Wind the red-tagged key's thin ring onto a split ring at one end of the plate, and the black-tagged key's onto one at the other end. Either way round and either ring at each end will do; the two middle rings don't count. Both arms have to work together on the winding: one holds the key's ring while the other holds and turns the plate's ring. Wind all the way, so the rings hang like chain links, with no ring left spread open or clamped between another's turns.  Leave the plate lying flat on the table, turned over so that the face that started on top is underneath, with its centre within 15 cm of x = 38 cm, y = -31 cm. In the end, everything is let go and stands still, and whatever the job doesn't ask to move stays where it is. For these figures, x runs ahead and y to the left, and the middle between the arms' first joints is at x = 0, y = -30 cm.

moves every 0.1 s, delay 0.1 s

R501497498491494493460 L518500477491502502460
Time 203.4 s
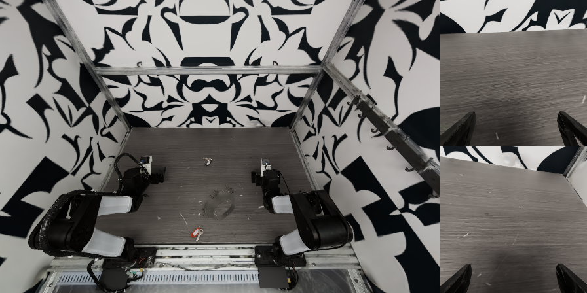C552 R560688356512546588598482496094 L417684357511539591599499489094

R502494496482489486460 L535500453483503504460
R503488495476483481460 L549500433476505506460
R504489493472479479460 L547508424470503507465
R504501485466476478467 L538524420463499510474
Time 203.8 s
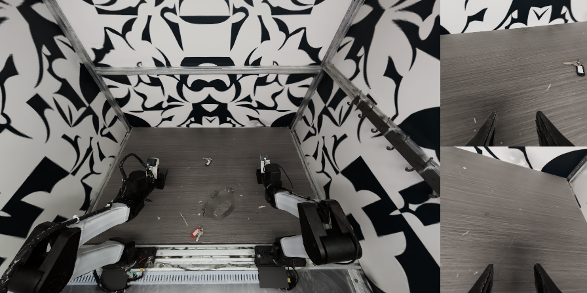C552 R560682358510553584595471507036 L432678346518546587598500479036

R503510478461473479486 L533527419460497513491
R502509475460471482500 L530521419462496514500
R502506475461469485500 L526516419464495514500
R501508473461467488500 L524513420466494515500
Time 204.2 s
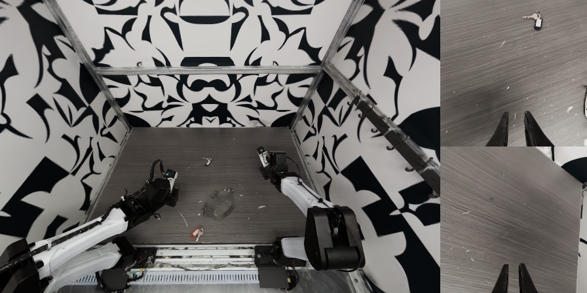C552 R562678358506573568583459538013 L452681322522573564595499469019

R500509470460465491500 L524511421467494515500
R499506468461464496500 L525507423469494515500
R498502468463463500500 L527504424470494514500
R498499467464463506500 L523507432472495512500
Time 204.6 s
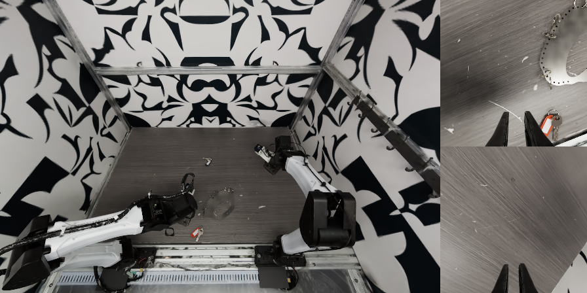C552 R564676357498591542562468571013 L468683298514592537593500464019

R496497465465462510500 L519512440474495511500
R494500467473472510500 L505522459482495509500
R491502468480481508500 L499530474489495506500
R489503469486489506500 L494522486494496504500
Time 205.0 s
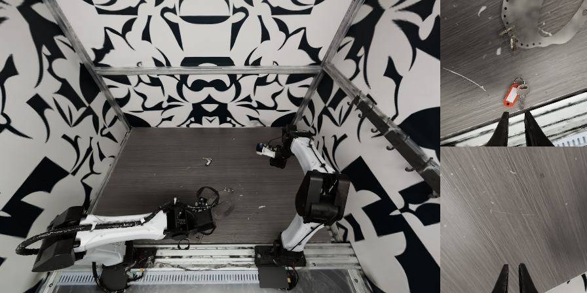C552 R566674356486598518539489591013 L477688283507598517594500465019

R491502478490494505500 L494513492497497503500
R493501486493496504500 L497504496498498502500
R494501489494497504500 L497502496
R496501492495498503500 L495502496
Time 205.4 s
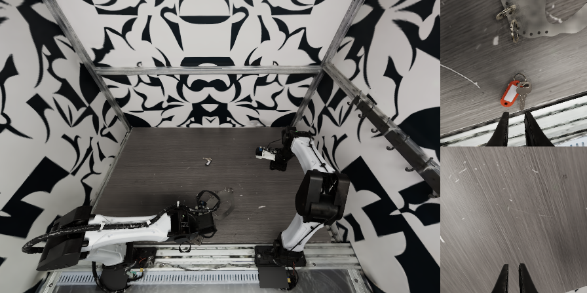C552 R565675351483598510533496594013 L476692281506599514594500467019

R497501494497500502500 L495502497499499503500
R499501496 L495502497
L496502498
L496501498
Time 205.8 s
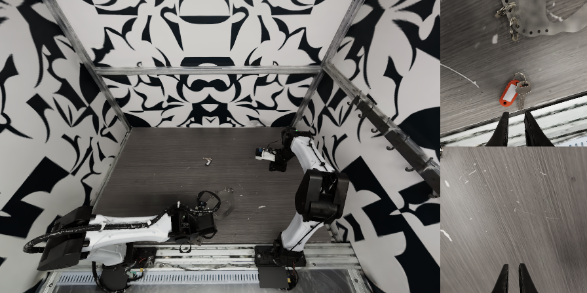C552 R563675349481598506531500595013 L476692280505599514595500467019

L496500499
L497500500
hold
hold
